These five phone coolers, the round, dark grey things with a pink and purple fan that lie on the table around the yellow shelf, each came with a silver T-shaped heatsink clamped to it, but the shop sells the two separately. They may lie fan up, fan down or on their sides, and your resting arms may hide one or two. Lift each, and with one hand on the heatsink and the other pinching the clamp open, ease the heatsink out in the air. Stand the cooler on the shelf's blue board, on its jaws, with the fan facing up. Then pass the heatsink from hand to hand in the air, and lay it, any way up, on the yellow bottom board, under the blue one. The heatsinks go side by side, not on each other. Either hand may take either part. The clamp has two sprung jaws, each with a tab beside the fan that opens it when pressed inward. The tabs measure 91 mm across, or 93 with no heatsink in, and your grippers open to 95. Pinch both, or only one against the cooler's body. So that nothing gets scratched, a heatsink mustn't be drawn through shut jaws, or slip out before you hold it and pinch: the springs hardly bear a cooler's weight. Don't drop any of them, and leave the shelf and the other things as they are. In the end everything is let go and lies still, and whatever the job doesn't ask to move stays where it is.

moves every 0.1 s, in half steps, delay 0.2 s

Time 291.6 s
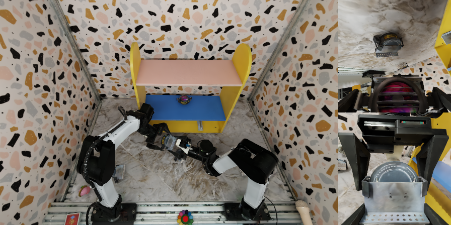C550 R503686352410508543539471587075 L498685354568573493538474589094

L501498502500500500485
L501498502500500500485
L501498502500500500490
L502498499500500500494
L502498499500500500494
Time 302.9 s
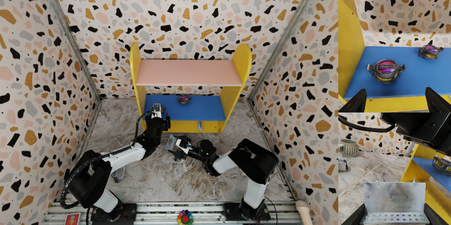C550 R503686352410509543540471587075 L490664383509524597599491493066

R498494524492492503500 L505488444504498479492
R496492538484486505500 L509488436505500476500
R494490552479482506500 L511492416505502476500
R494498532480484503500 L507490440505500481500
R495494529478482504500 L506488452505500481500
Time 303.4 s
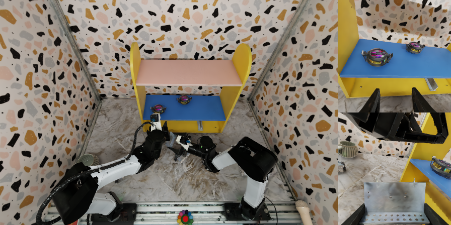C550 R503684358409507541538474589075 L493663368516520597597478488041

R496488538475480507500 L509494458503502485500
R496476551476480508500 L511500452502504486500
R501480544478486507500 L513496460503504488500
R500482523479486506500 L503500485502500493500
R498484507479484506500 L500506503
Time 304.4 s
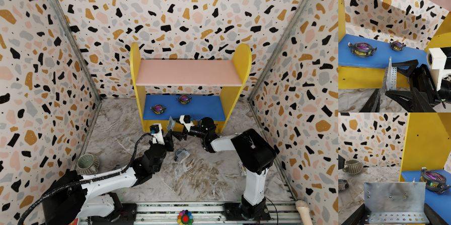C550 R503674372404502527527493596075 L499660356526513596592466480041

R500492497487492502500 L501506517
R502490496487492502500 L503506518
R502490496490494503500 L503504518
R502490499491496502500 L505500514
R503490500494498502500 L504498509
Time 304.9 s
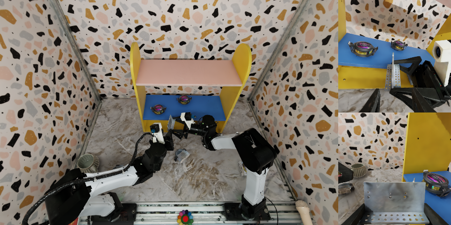C550 R503672372403500523522498597075 L499662358525514596592466481041

R503490500 L505496506
R502490503 L505494506
R502490503 L503496508
R502490503 L503496508
R502492503 L503494508
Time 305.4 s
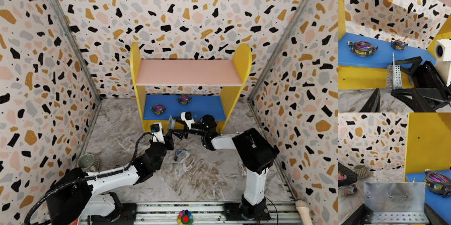C550 R503671372402500521521501598075 L499662358525514596592466480041

R501494502 L504494505
R500496500 L501496502
R500496497
R502496499
R500494497
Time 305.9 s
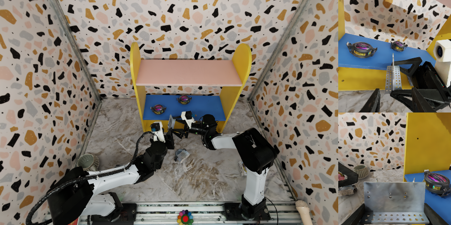C550 R503671372402500521521502598075 L499662359525513596592466481041

R502494499
R502494499
R499494498
R502494499
R502494499
R500494500
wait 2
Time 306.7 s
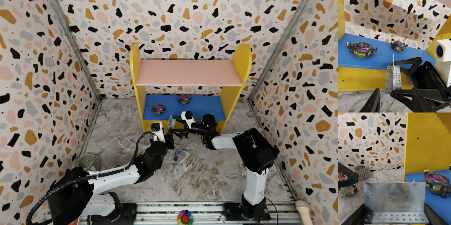C550 R503671372402500521521502598075 L499662359525513596592466481041

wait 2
L502508509496500505500
L503516518493500510500
L507516525493500510500
L507514525494502509500
L509510521496502508500
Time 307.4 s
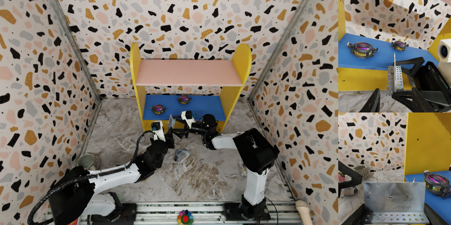C550 R503670372402500521521502598075 L499662361524515596593467482041

L509508518499502506500
L508504514
L505500514501502502500
L504486515504502495500
L505484514504502495500
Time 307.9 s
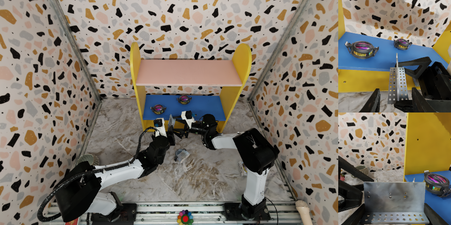C550 R503670372402500521521502598075 L500664365523518596594470483041

L506488508505502496500
L505492504
L506494501
L504492502
L504492502
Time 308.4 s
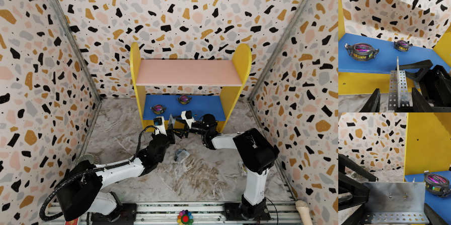C550 R503670372402500521521502598075 L500664366523518596594469484041

L504494502
L503496500
hold
hold
hold
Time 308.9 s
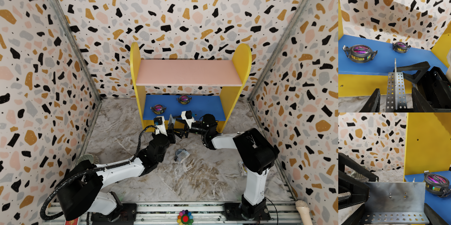C550 R503670372402500521521502598075 L501662367524516596593468482041

hold
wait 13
L500504500500500500460
L500504500500500500460
L500504500500500500482
R499502498500500500490
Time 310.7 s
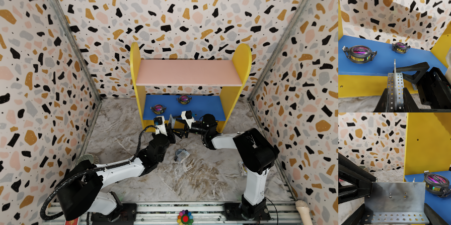C550 R503670372402500521521502598075 L501662367524516596593468482010

hold
R499502498500500500504
hold
hold
hold
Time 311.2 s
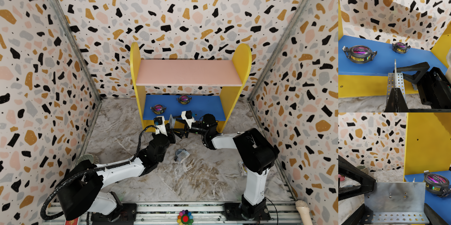C550 R503670372402500521521502598075 L501662367524516596593469482002

hold
R502502499500500500514
R502500499500500500514
R502502499500500500510
hold
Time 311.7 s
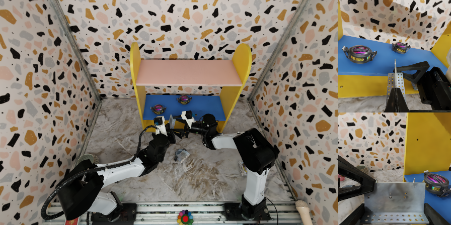C550 R503670372402500521521501598083 L501663367524516596593469482002

L500494500
L500494500
R510502497 L500494500
R521502494 L500494500
R543504487 L500494500
R565504483 L500496500
R580508479501510492500 L498500497500498500499
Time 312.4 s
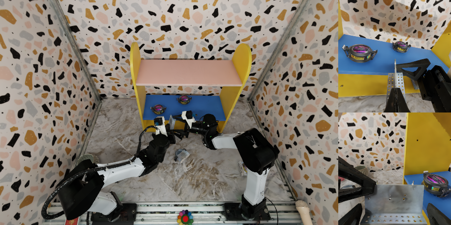C550 R504671372402500521521501598088 L501663367524516596593469482002

R582508475503518485500 L495504494
R579520468503526475507 L490516487504494505499
R577538466502532466507 L485530481506490508499
R579554468497536460500 L481542479507486512499
R584564469493536455500 L485548481509486516499
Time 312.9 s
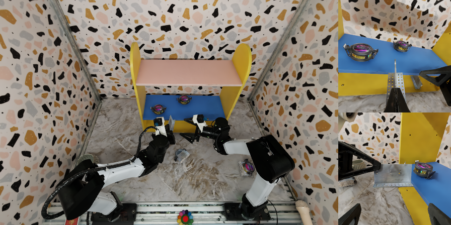C550 R519671368405506530530498595092 L500665366523516596594469483002

R561558481492528463500 L489534488507488512499
R563560480491524462500 L488536497508488514499
R566568475489524458500 L488536501508488514499
R579570462486526452500 L486550505508488517499
R583564457487524450500 L486558508506488518499
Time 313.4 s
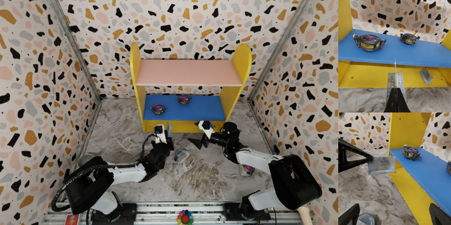C550 R531675363415522547546489588094 L498674364516516597596477488002

R583564457486520445500 L485550517508488517499
R584574456482518443500 L485544524509488516499
R586580452478516441500 L485542529508488517499
R587574449477514440500 L481542537508488517499
R588566448477510440500 L481538545508488517499
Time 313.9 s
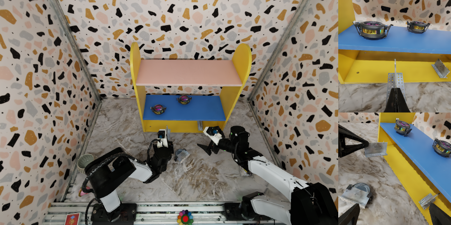C550 R545679357431543558553476581094 L497687366511516598599488491002

R588554451477506440500 L487534552508490514499
R588542453477502440500 L495526556508492511499
R586538452477498440500 L499524558509494508499
R584536449475494441500 L504518555506498505499
R584538446472490443500 L506514554
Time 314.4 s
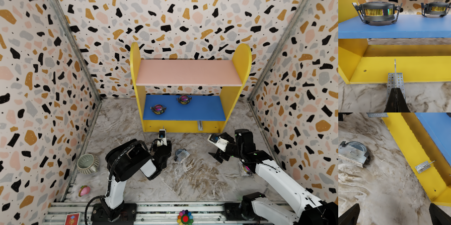C550 R560687350453568556548467581094 L493698374502517599600499498002

R583534444469488446500 L506510551
R583534444466484445500 L507510552
R579536442463482448500 L509516551
R581536441461478449500 L509518551
R580534439458476452500 L508516550
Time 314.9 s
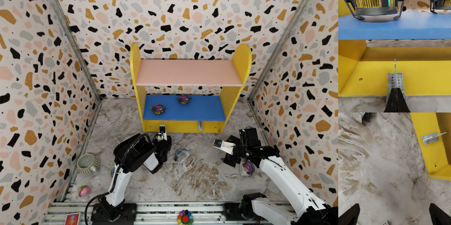C550 R575691344475586546534464587094 L493701384500515599600499500002

R578530441455474454500 L506516548
R574528441456474458500 L505518539
R566526442458474464500 L505520529
R553520447461478472500 L505522519498500504499
R544516452465480477500 L505520514
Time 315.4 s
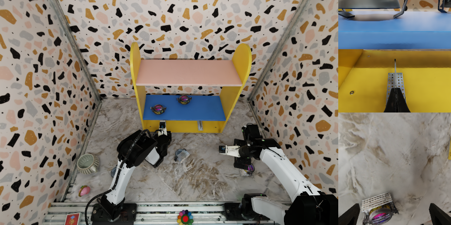C550 R588696338496596527516474595094 L493703393501514599600498500002

R537512457467484483500 L505518514
R534510459469486486500 L503516510
R530510460470488487500 L501514512
R525508461473488488500 L500512510
R518506464476492491500 L500510510
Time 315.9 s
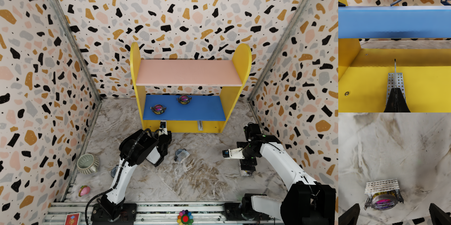C550 R595698335505599514505486599094 L493706395501514599600499499002

R518506464477492493500 L502510509
R519506463475492494500 L503510510
R521508461474492492500 L503512510
R515506463475494494500 L502512509
R509504466479494496500 L500512507
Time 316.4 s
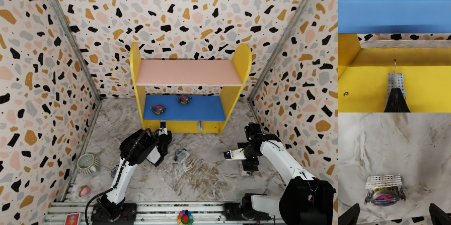C550 R598699334508599510501490599094 L493707395501514599600499500002

R506502468480496497500 L501512504
R506500468483496498500 L499512506
R506500468483498498500 L500510503
R505500466483498498500 L498510501
R503502470483498498500 L500510500
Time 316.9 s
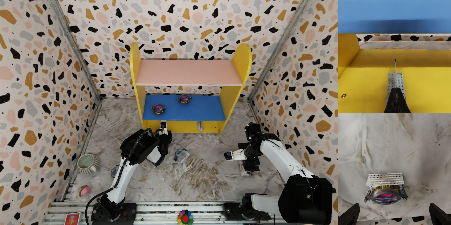C550 R599700334510599508499492600094 L493707396500513599600498500002

R502502476487498500500 L499510498
R499502483490500500500 L499510498
R500500490 L499510498
R499500496 L499510498
L499508498
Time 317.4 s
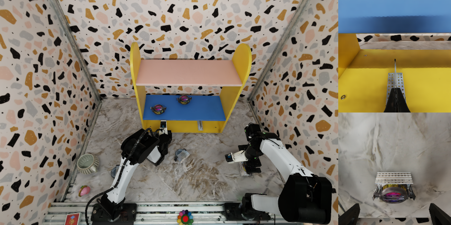C550 R600700330511599501498499600094 L493707397500513599600499500002

L499508498
L499508498
L499508498
L499508498
L499508498
L499508498
L499508498
L499508498
L499508498
L499508498
L499508498
L499508498
L499508498
L499508498498500501525
L499508498497500502525
L500496500502500499517
L504466505510500493500
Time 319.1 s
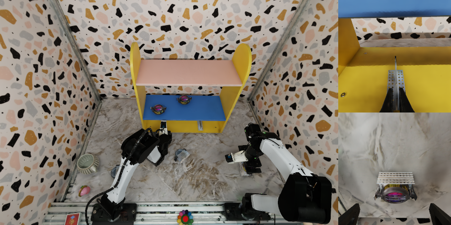C550 R600700330511599500499500600094 L493710396500517599600502500017

L505456506514500489500
L505456506516500491500
R504518505502500499500 L504456499516500491500
R508534507503500498500 L504458489511500492500
R510558507 L503462470508500494500
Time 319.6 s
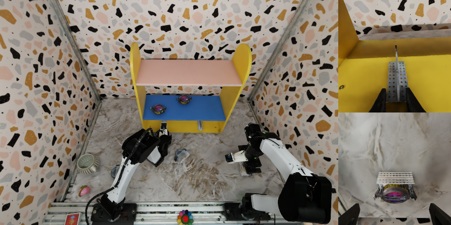C550 R600700330511599501499500600094 L493713396500519598600503500026

R513574498501500494500 L503458455506500495500
R514572495 L505446444509500496500
R512556499 L508440441508498494500
R511542502 L507440447510498493500
R507532500 L502450463508496494500
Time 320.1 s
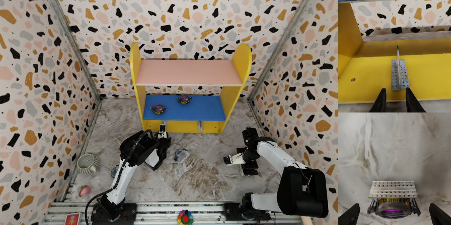C550 R601709331512599501500499600094 L492709389501518598600503498026

R507530492 L500462470506494495500
R504528489496496498500 L498470474505494496500
R505526486494496499500 L499472473504496495500
R503524485494496499500 L499472476504496495500
R505522484494498499500 L501474479
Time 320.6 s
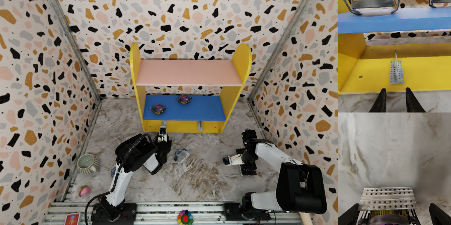C550 R602714333513599504500496600094 L493703382501516599600502498026

R504522482494498499500 L501478479
R504522482494496499500 L501482479
R503520480494496499500 L499488483
R501516482494496499500 L499488486
R500514480493496500500 L499492488
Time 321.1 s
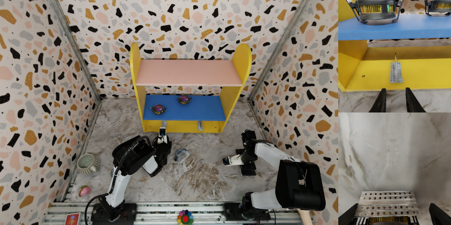C550 R602716333513599504501496600094 L493699379501514599600501499026

R500514480493498500500 L500494490
R500514480493498500500 L501496492
R499510483 L501496492
R499506488 L501496492
R501502494 L501496492
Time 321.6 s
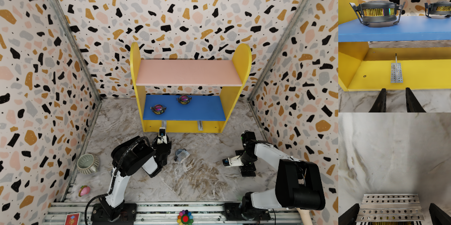C550 R602717332512599502500498600094 L493698378501514599600500499026

L501496494
hold
hold
hold
hold
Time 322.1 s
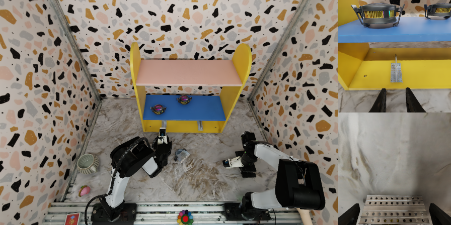C550 R602718331512599501499499600094 L493698377500514599600500500026

hold
hold
R499500498500500500474
R499500498500500500474
R499500498500500500485
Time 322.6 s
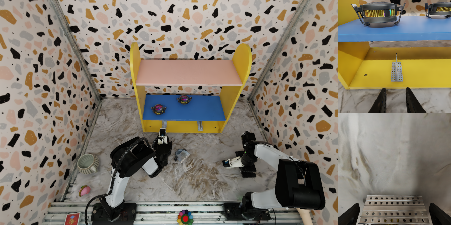C550 R602718331512599501499499600089 L493698377500514599600500500026

R500500500500500500494
R500500500500500500494
R500500500500500500494
R500496500
R500492500
R500468500500500500504
R499444498500500500490
R488428501498510501490 L503500498
R480418513501522502504 L506498495498502501500
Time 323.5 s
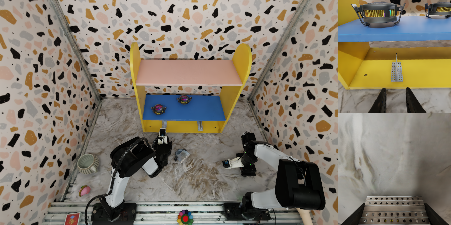C550 R602717329512599499499501600075 L493698377500514599600500500026

R467434513498538501500 L515498486496506505540
R452452506494548502500 L523498480495508506540
R440464503491556504500 L536498468491512512540
R435470507489562506500 L543500460489516516530
R430470513489564506500 L545498453489518518521
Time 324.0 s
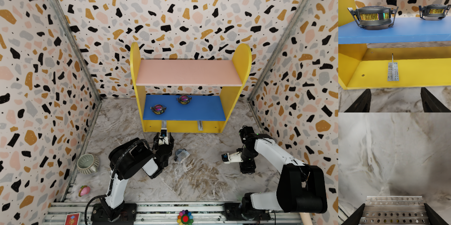C550 R598707330512599494514504599075 L496696375503515599600501497069

R427470516491566504500 L541498451487518520507
R425470514489566506500 L537498449487518522500
R423470511489568506500 L533500447487520522500
R423470511488568507500 L530502447487520522500
R420468511488566507500 L527504447488522524500
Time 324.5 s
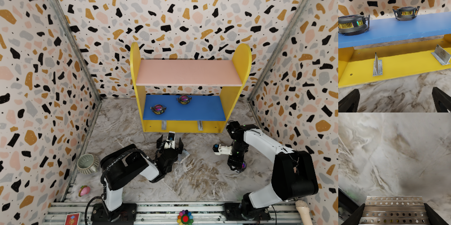C550 R585704332507598484545511589075 L506692365515519597598506484094

R420468511488566507490 L524504446487524525500
R419468509488566507490 L520504444488524524500
R419470509486566508504 L514504446488524524500
R416470509484566509500 L512506446488524524500
R416470509484566509500 L504508446489524526500
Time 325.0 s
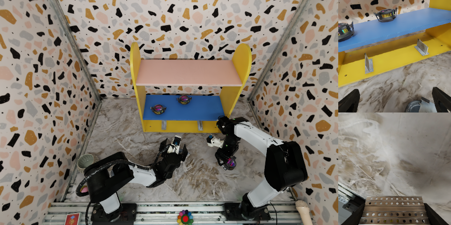C550 R572701335499597477573517566075 L512687355526525593595512470094

R414468510484566509500 L502508446489524526500
R413466511486566511500 L497508447489522526500
R411466512486566511500 L496508448489522526500
R411466512486566511490 L492510450491522524500
R410468513486566511504 L488512451491522524500
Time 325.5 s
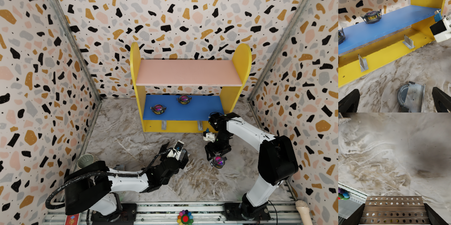C550 R559698337488595472591522535075 L513682344537531588588518457094

R409468516486566511500 L484514452491522524500
R409466519487566512500 L482512453491520524500
R405466524488564514500 L479514456491520524500
R404464525488564514490 L477516457491520524500
R402464527489564516490 L479514463493518520500
